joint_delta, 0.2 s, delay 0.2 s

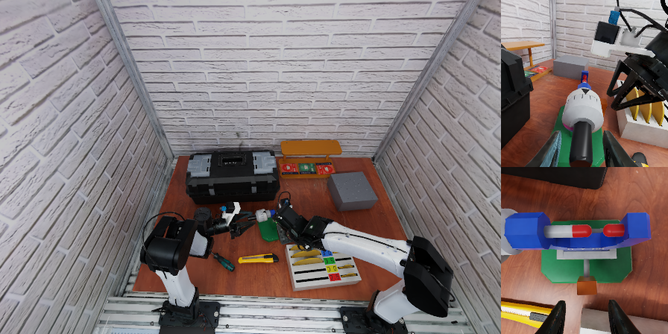R joints 54 93 64 -35 19 32, 270 -32 114, 50 14 -86, 28 -96 1, 40. L joints -8 102 22 75 64 -1, 298 107 139, 31 -95 -4, -95 -31 10, 39. Camera -91 82 894, 65 3 -76, 3 -100 -2

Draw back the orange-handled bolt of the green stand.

R487528495537491488501 L500500500500500500501
